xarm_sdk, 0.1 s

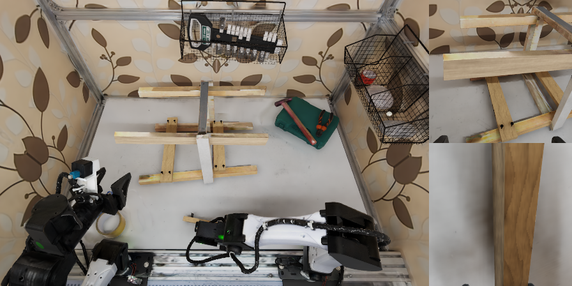R 102 -55 46, 34 -3 -94, 93 -16 34, 36. L 170 260 315, 93 -25 -28, -24 -97 7, 67. Camera -98 -1 873, 55 1 -83, 2 -100 0
right.set_servo_cartesian([101.5, -54.7, 46.1, 160.1, -1.5, 80.4])
right.set_gripper_position(332)
left.set_servo_cartesian([169.5, 260.1, 314.6, 165.9, -72.9, -0.2])
left.set_gripper_position(617)

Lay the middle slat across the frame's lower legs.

right.set_servo_cartesian([87.8, -56.8, 37.2, 161.1, 0.2, 81.1])
right.set_gripper_position(325)
left.set_servo_cartesian([169.4, 260.0, 314.6, 165.9, -72.8, -0.2])
left.set_gripper_position(623)
